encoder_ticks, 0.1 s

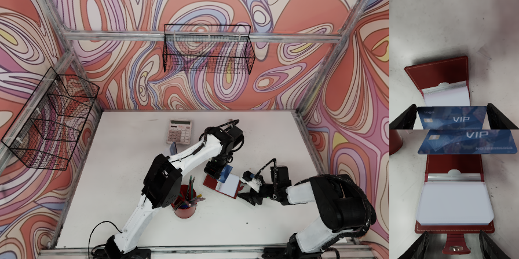R joints 6 95 21 17 -44 -46, 266 -162 13, 33 73 -60, 91 -42 0, 61. L joints -48 136 125 -73 -3 -105, 329 -55 82, 10 -4 -99, 84 -54 10, 85. Camera -115 59 891, 63 -2 -77, -1 -100 1
2113,3127,2292,2240,1550,1521,61,1497,3596,3468,1215,2019,850,85

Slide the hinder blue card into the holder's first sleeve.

2113,3127,2292,2240,1550,1521,60,1508,3630,3463,1186,2016,799,81
